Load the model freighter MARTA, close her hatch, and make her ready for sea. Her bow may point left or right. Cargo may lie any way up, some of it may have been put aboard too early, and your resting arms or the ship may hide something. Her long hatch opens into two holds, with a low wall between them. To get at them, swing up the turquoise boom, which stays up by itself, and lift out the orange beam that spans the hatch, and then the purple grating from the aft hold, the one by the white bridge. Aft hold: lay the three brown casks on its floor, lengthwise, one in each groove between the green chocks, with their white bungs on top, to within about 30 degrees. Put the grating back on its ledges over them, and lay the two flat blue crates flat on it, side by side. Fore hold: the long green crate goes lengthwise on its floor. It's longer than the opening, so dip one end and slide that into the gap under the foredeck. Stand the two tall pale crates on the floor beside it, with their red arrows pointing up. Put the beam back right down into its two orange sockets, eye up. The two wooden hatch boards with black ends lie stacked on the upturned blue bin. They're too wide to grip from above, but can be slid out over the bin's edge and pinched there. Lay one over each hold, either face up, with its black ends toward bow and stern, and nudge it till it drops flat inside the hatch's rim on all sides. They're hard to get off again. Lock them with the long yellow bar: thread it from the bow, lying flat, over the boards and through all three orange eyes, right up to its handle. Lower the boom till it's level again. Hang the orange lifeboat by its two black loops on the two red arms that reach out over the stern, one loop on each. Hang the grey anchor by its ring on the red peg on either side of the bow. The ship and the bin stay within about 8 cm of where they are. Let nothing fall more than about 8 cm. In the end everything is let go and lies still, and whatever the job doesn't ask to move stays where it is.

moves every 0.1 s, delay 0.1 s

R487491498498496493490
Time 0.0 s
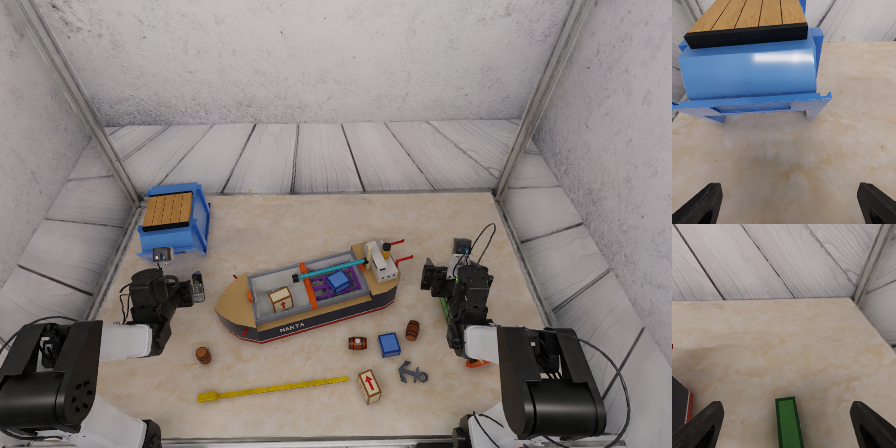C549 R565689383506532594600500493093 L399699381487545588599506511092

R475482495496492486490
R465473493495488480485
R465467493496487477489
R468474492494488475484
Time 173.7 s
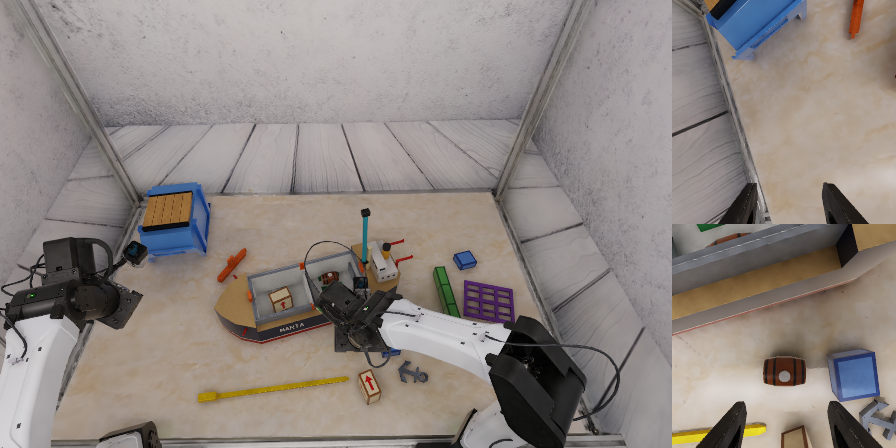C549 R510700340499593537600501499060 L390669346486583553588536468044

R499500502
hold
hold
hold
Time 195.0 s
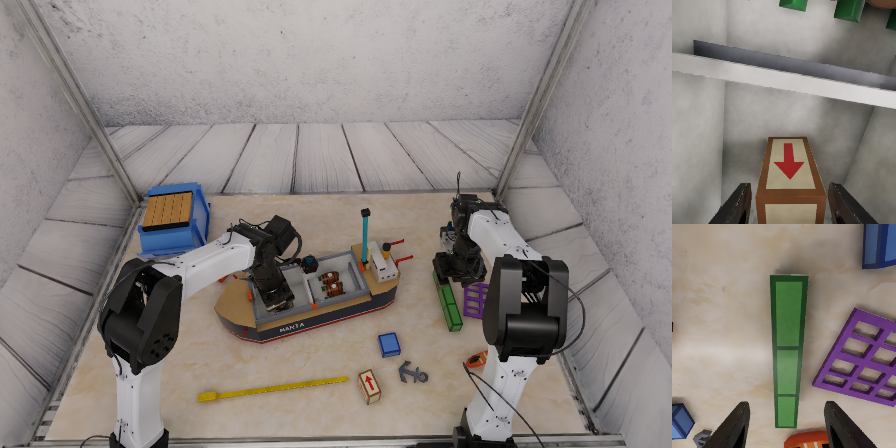C549 R567699372500600500600500507055 L463707366513599506545499411052

L499500500501500500468
L499499500500500500482
L499499500500500500491
L500499500500500500491
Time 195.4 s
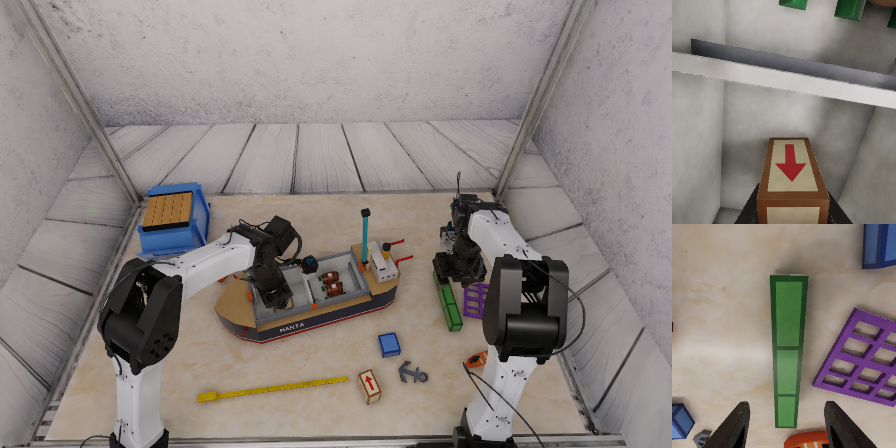C549 R567699372500600500600500507055 L463707366513599506545499411030

L500499500500500500491
L499494499
L499489499
L499482499
L500474500
L500467501
L501462503
L500460501
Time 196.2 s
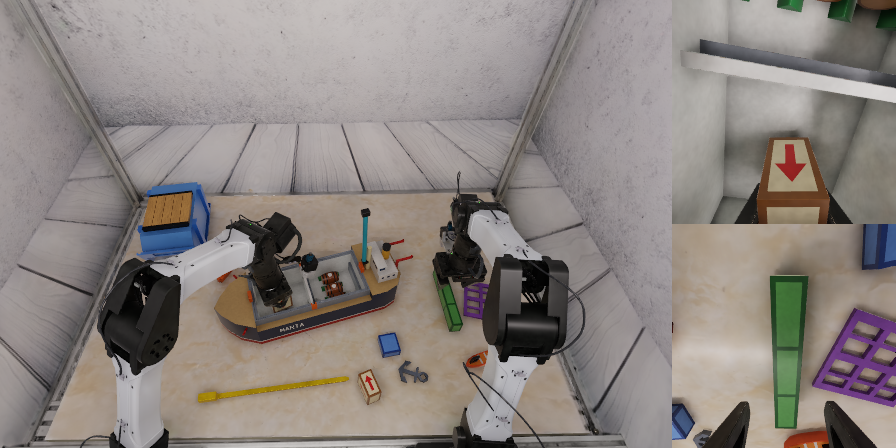C549 R567699372500600500600500507055 L463703366512599504545498411030

L500459500
L499459499
L499459499
L499460498
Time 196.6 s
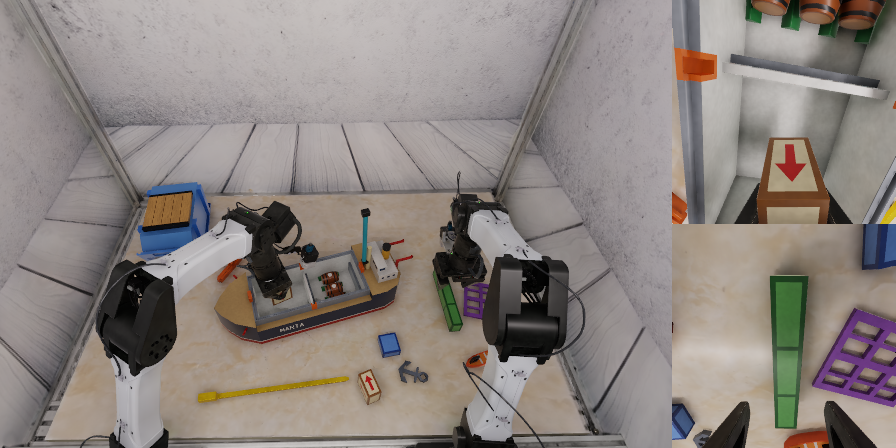C549 R567699372500600500600500507055 L463695367512599505545499410030

L498461498
L498470498
L498478497
L498484497
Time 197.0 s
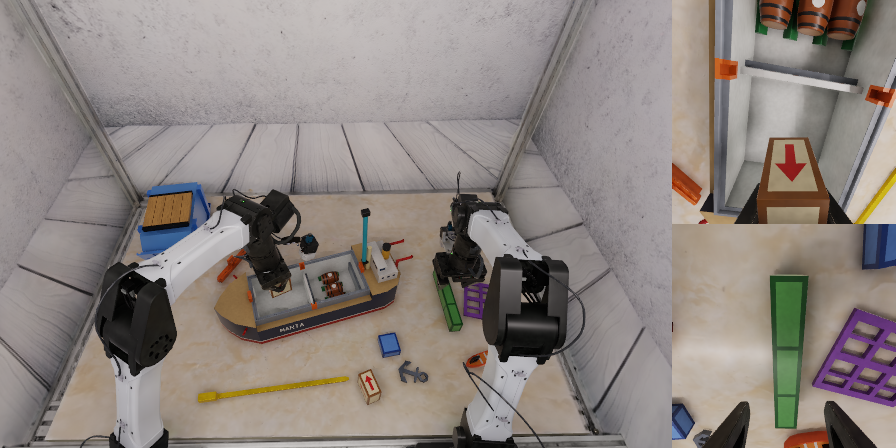C549 R567699372500600500600500507055 L463689367512599505545499410030

L499485498
L499485500503499499490
L500485501503499498490
L500486501503499498490
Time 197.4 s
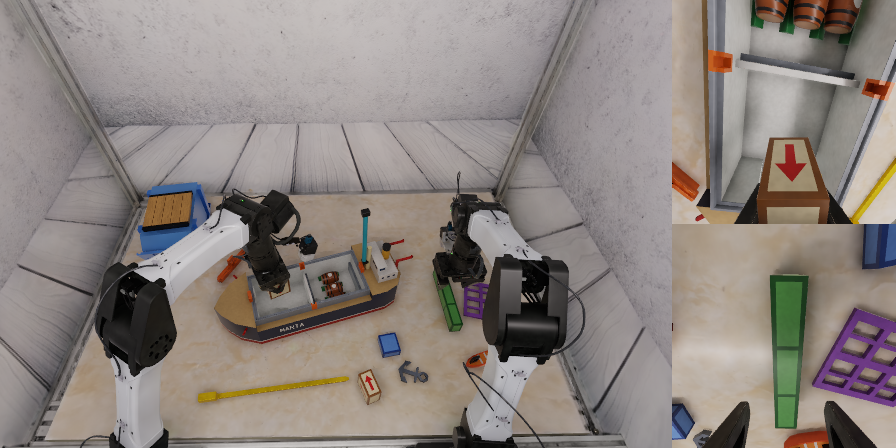C549 R567699372500600500600500507055 L463688366512599504545498410030

L500489502503499499490
L500494501
hold
L500502500
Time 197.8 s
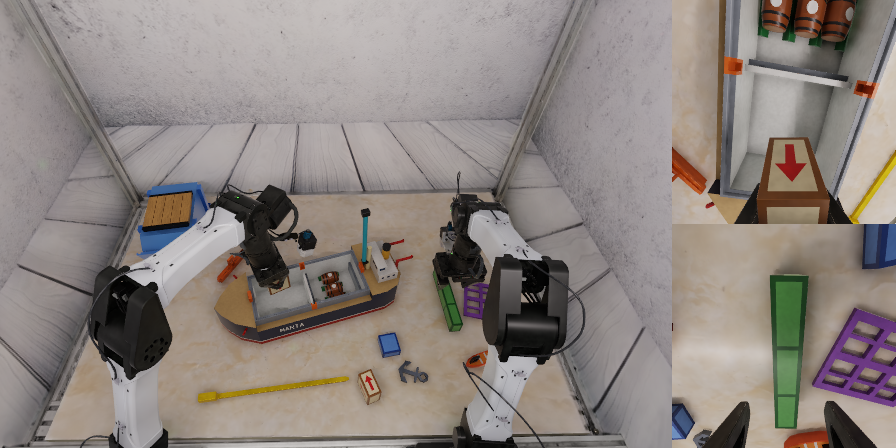C549 R567699372500600500600500507055 L463685366513599507545500410030

L500502500
L500502500
hold
L500502500
L501502500
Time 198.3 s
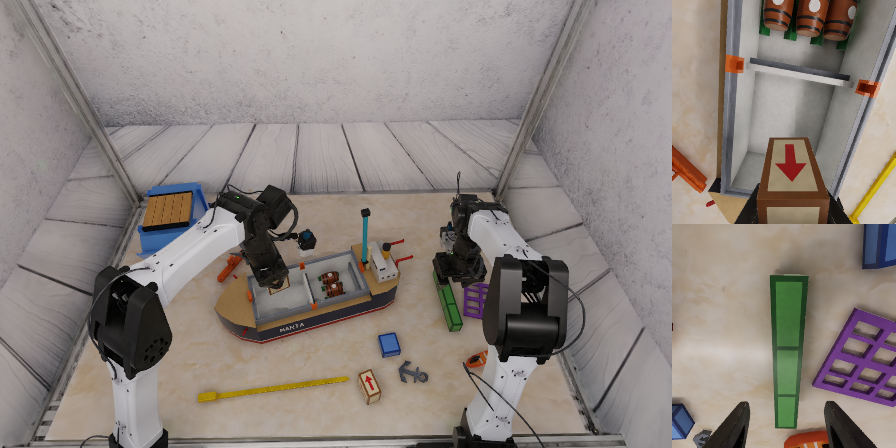C549 R567699372500600500600500507055 L463685367513599507545500411030

L501502500
L501502500
L501502500
L486488489
L471473477498500501490
L457463468
L449459464499500500490
L449474464
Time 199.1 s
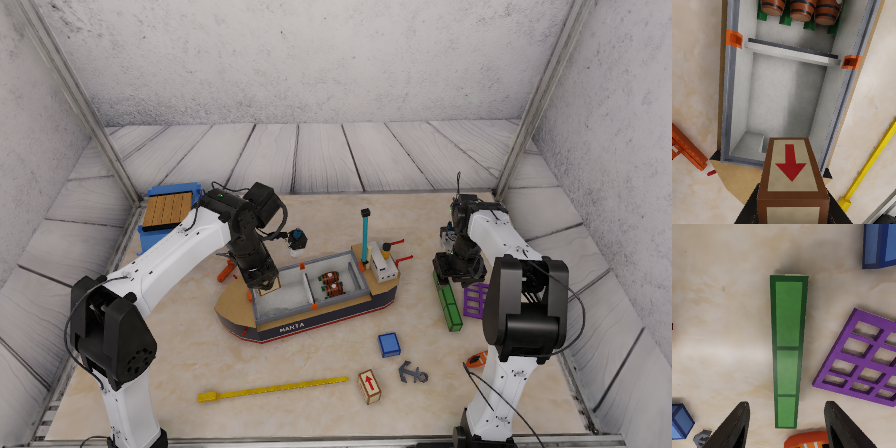C549 R567699372500600500600500507055 L454674360513599509547502412030

L454490465497501501490
L461501468497502501490
L463508473498502500490
L462511477501502499490
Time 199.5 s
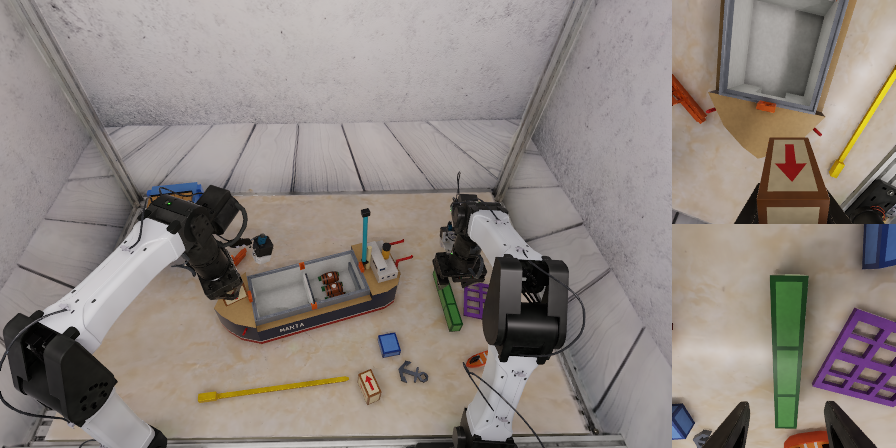C549 R567699372500600500600500507055 L440671349512599508549502413030

L469510483502502499490
L476518488503502498490
L481527492503503498490
L481534491502502498490
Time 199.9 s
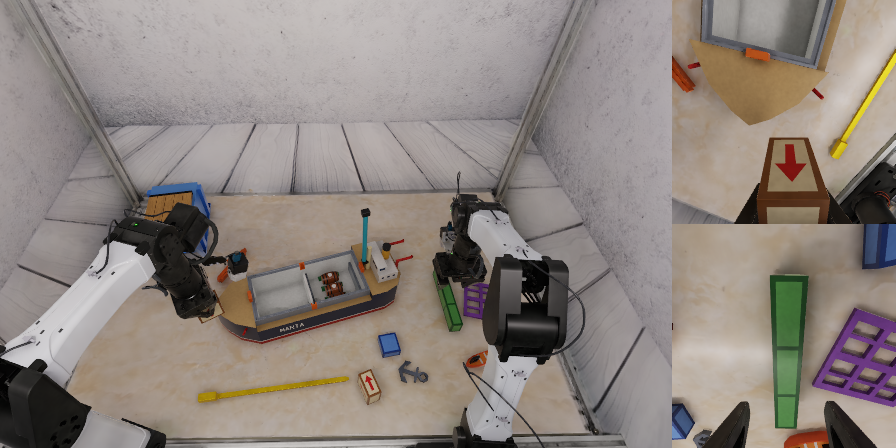C549 R567699372500600500600500507055 L430676342511599509550503413030

L483536493502502498490
L485536495503502497490
L486538495503502497490
L492527499503502497490
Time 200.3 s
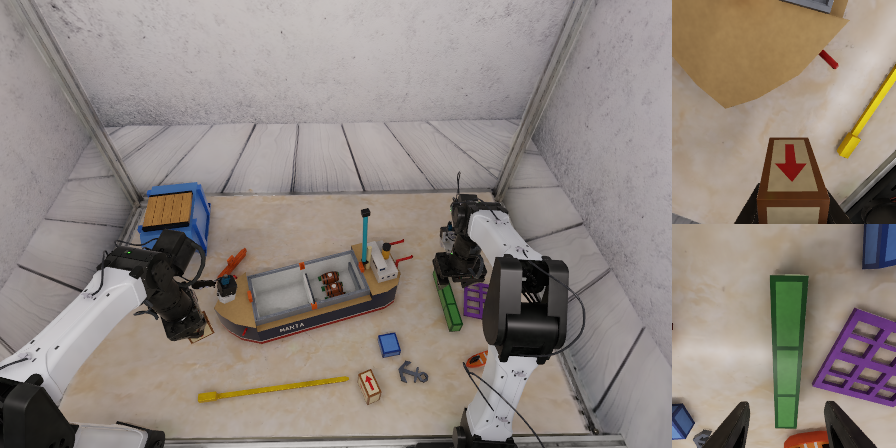C549 R567699372500600500600500507055 L423689337509599508551502414030

L494527498502502497490
L494527497501501497490
L492532491499500497490
L495522494
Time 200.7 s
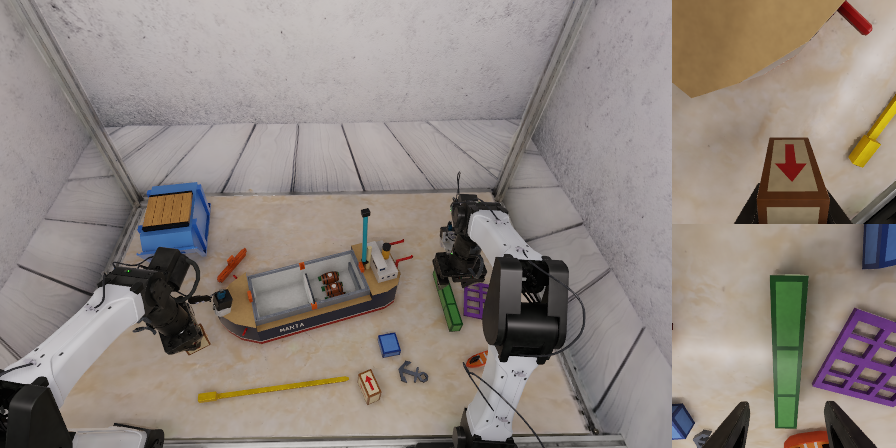C549 R567699372500600500600500507055 L419698334509599506552501415030

L499515499501501497490
L501511502502502497490
L502513500501502497490
L501514499500501497490
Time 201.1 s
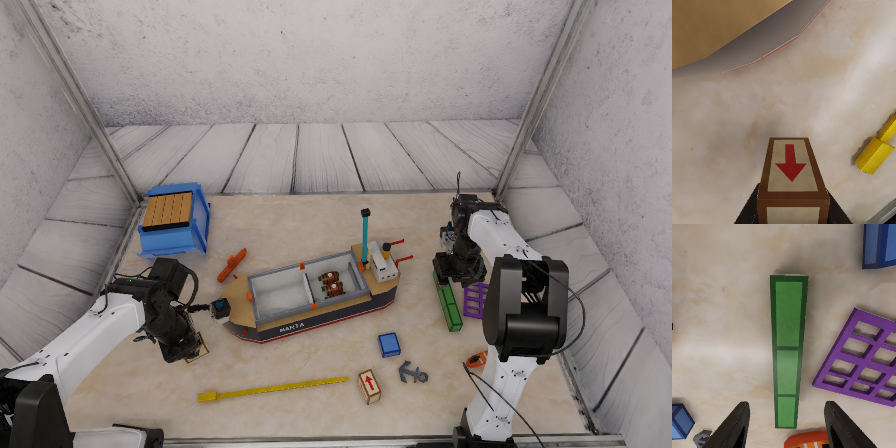C549 R567699372500600500600500507055 L419702334509599507552502414030

L502513500500501497490
L502513501500501497490
L502514500499501497490
L502515498499501497490
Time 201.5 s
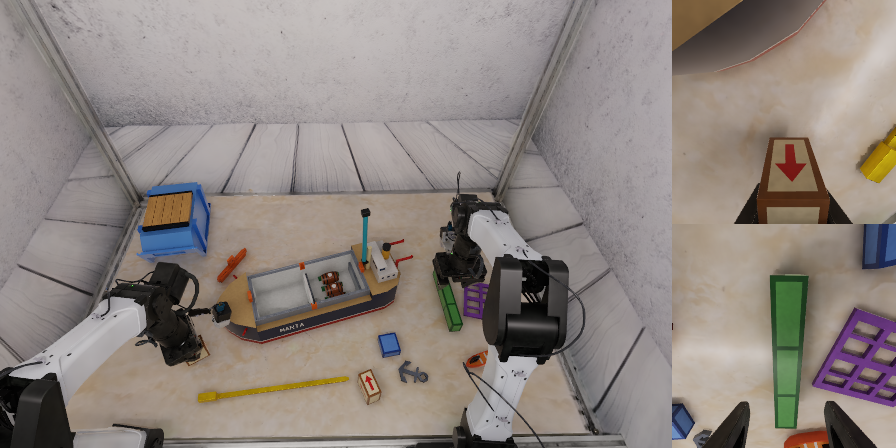C549 R567699372500600500600500507055 L418704334509599509552503415030

L502515498498501497490
L501515497498501497490
L502514498497501498490
L502513497497501498490
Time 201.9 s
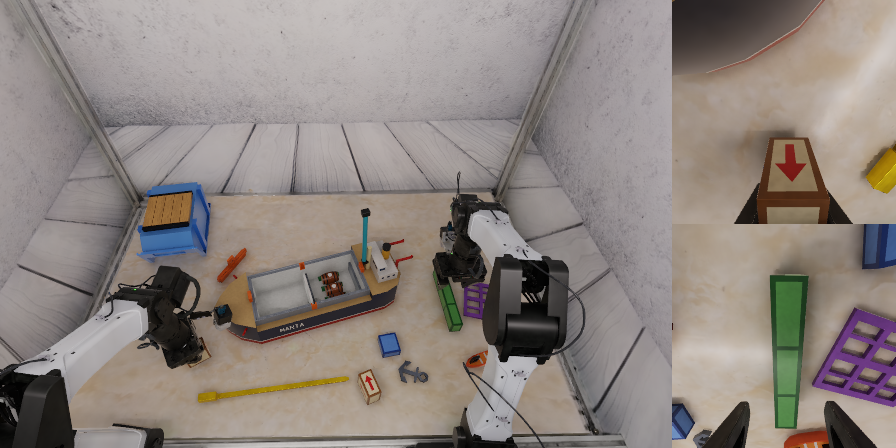C549 R567699372500600500600500507055 L418707334509599508552502415030

L502512497497501498490
L501510496498501498490
L501509496498501498490
L502507496498501498490
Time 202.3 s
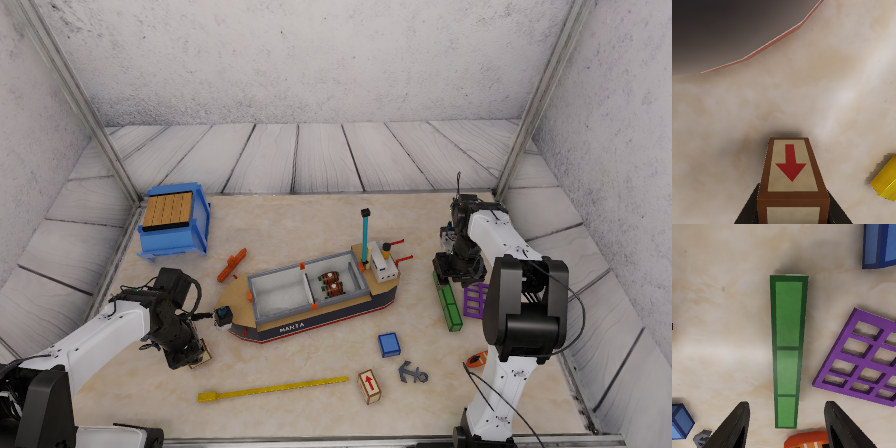C549 R567699372500600500600500507055 L418709334509599508552502415030

L502506497498501498490
L502506497498501498490
L501506496497501498490
L502505496497501498490
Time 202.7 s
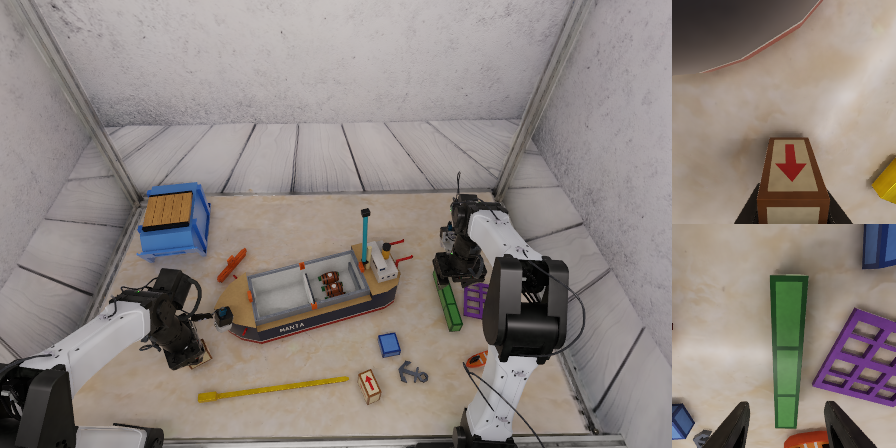C549 R567699372500600500600500507055 L419709333510599508552502414030

L501504497498501498490
L501502498
hold
hold
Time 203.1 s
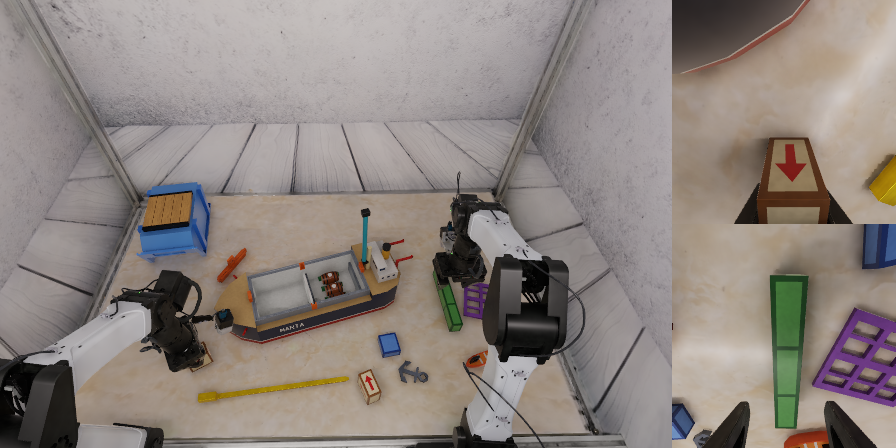C549 R567699372500600500600500507055 L419710333511599506551499414030

hold
hold
hold
L499500501500500500522
L499500501500500500521
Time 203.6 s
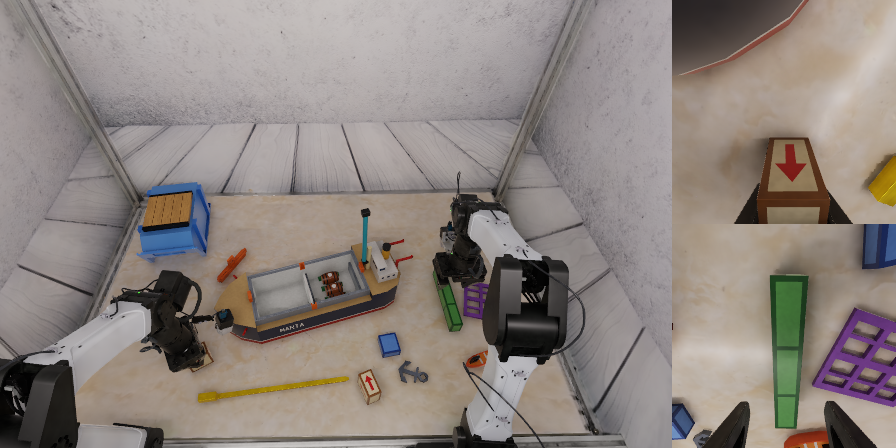C549 R567699372500600500600500507055 L419710333512599506551499414035

L500500501500500500515
hold
hold
hold
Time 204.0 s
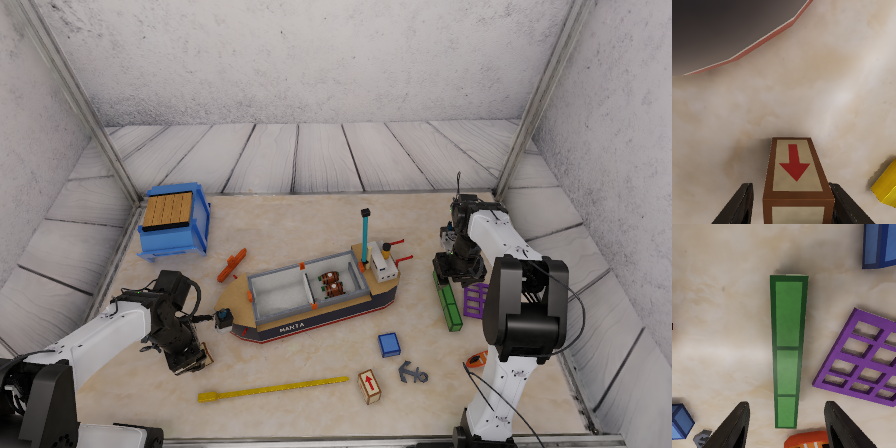C549 R567699372500600500600500507055 L419710333512599506551499414049

R500512502 L500495500
R501521504501501500500 L500491499
R501522505 L499490499
R501523505 L499484499
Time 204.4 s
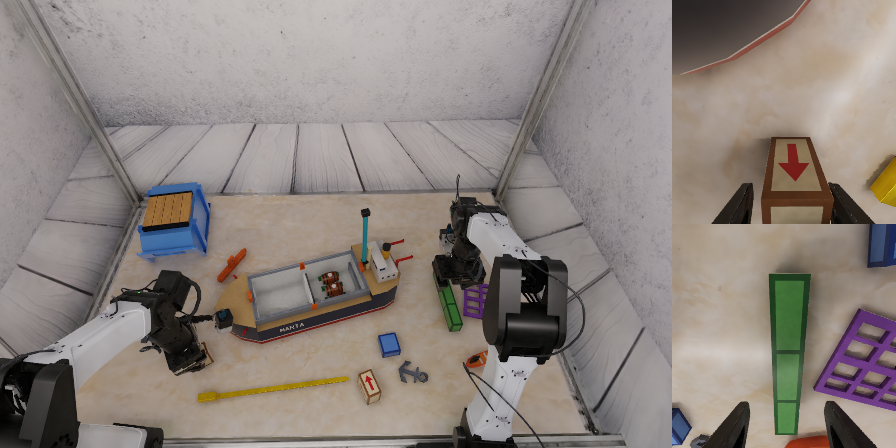C549 R567702371500600500600500507055 L419710333512599505551499414049

R500522505 L499481500
R500523502 L499479501
R500522502 L499482500
R500517503499500500500 L498486498
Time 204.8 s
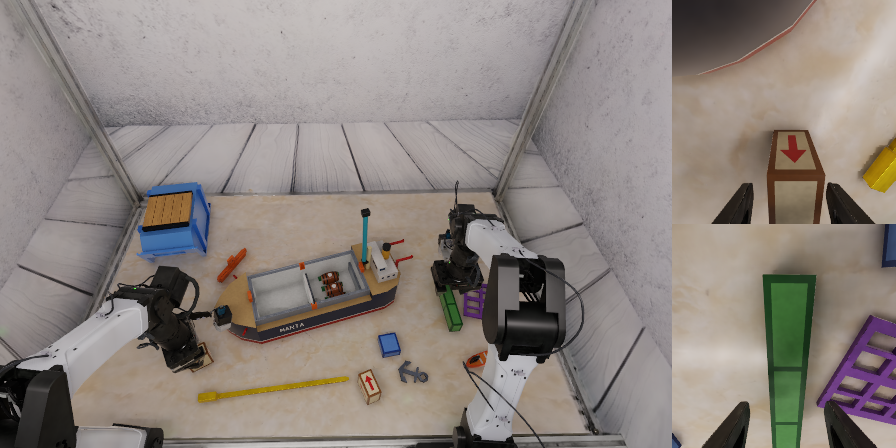C549 R567707371500600502600500507055 L419706333512599506551500414049

R500514503 L498487498
R500513502 L498486498
R500513500 L499484500
R500514499 L499483500
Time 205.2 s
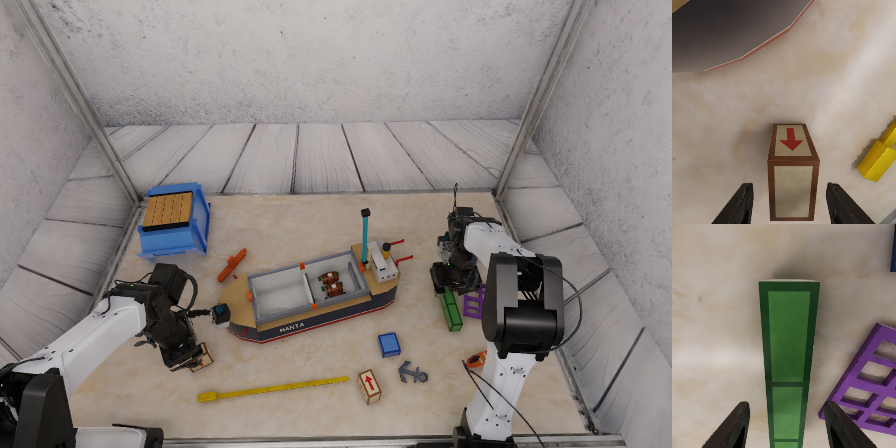C549 R567709372500600502600500507055 L418704333512599506551499414049

R500513499 L499485500
R500511500 L499489499
R500509500 L499492499
R500508500 L499493499
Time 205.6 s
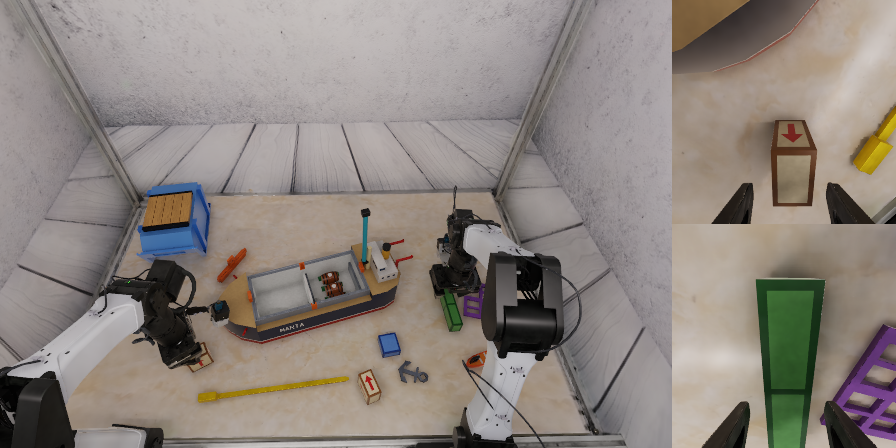C549 R567710372500600502600500507055 L418702333512599505551499414049

R500508499 L499493500
R500508499 L499493500
R500507499 L499493501
R500504499 L500496500
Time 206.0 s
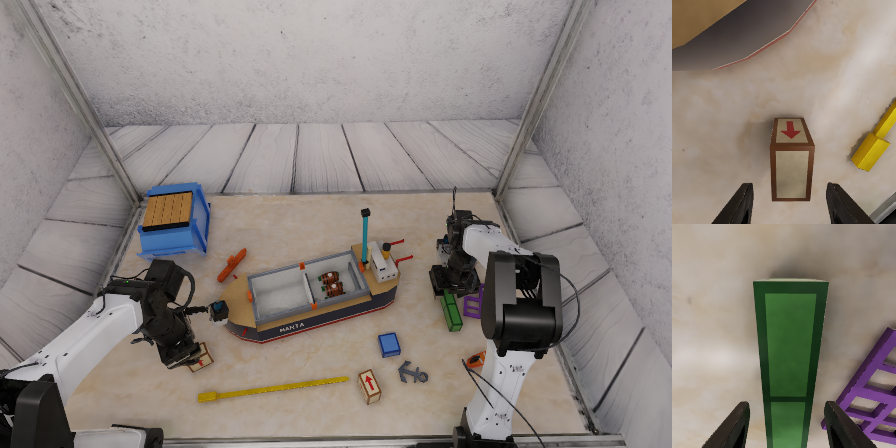C549 R567712372500600501600500507055 L418701333512599506551499414049

hold
hold
hold
hold
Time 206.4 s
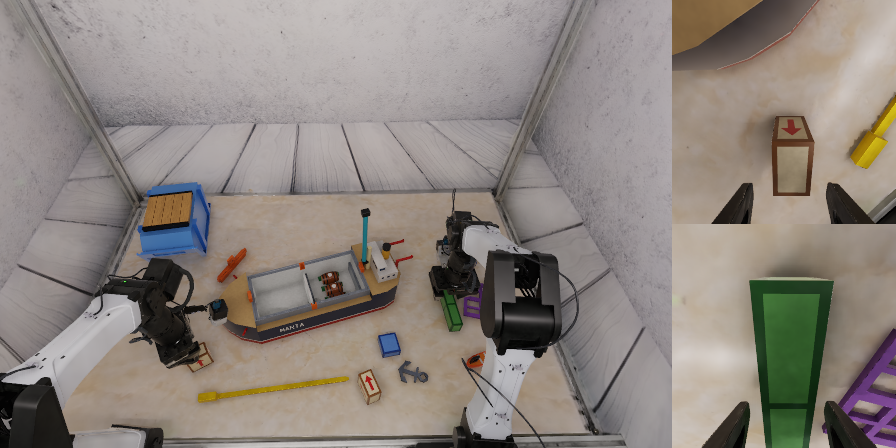C549 R567712372500600501600500507055 L418700333512599506551500414049

R500500500499500500460
R500500500499500500460
R500500500499500500477
R500500500499500500491
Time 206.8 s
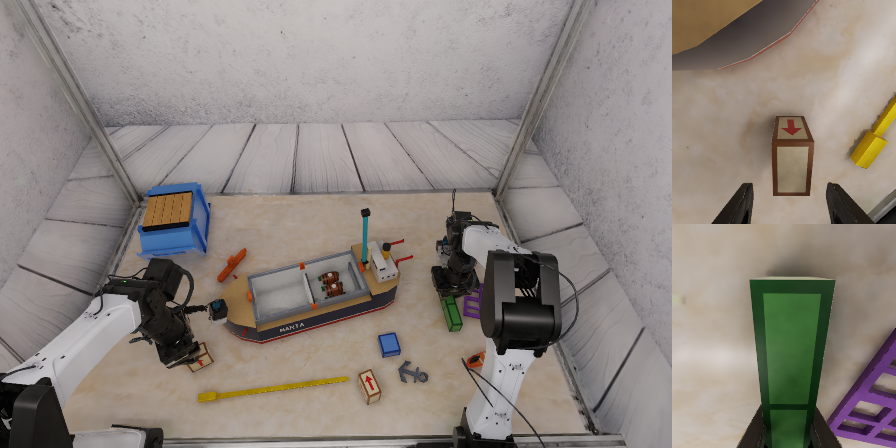C549 R567713372500600501600500507026 L418700333512599506551500414049

R500500500499500500491
R500500500500500500491
R500495500
R499490499
R499481500
R500473500
R500474503
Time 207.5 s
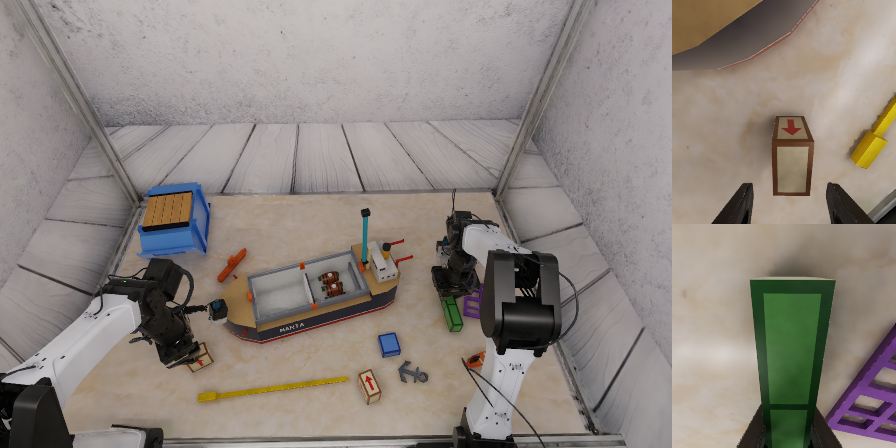C549 R567711371500600498600500507026 L418700333512599506551500414049

R500478502
R499484500
R499486501
R500486503503501500490
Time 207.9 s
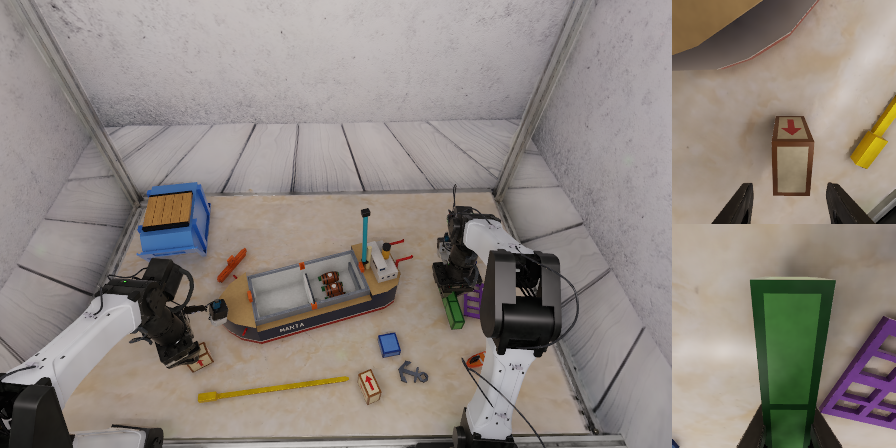C549 R567709371500600497600501507026 L418700333512599506551500414049

R500486504504500500490
R500486505504500500490
R500488504504500500490
R500489503504500500490
